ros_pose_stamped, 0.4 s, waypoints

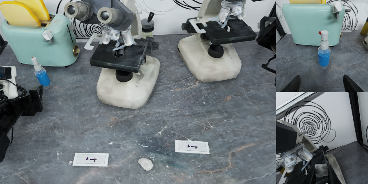R 459 -366 232, 100 -4 -3, -5 -91 -42, 23. L 393 327 76, 97 -7 -23, -7 -100 1, 72. Camera -59 3 553, 66 -1 -75, -4 -100 -2
right_pose: {position: {x: 0.4588, y: -0.3664, z: 0.2324}, orientation: {x: -0.697, y: 0.167, z: -0.684, w: 0.134}}
right_gripper: {position: 0.0227}
left_pose: {position: {x: 0.3929, y: 0.3273, z: 0.0755}, orientation: {x: 0.783, y: -0.027, z: 0.621, w: 0.025}}
left_gripper: {position: 0.0718}

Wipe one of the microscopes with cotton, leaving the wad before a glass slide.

right_pose: {position: {x: 0.4811, y: -0.3594, z: 0.2231}, orientation: {x: -0.705, y: 0.144, z: -0.674, w: 0.164}}
right_gripper: {position: 0.0153}
left_pose: {position: {x: 0.3926, y: 0.3273, z: 0.0755}, orientation: {x: 0.784, y: -0.026, z: 0.620, w: 0.025}}
left_gripper: {position: 0.0716}
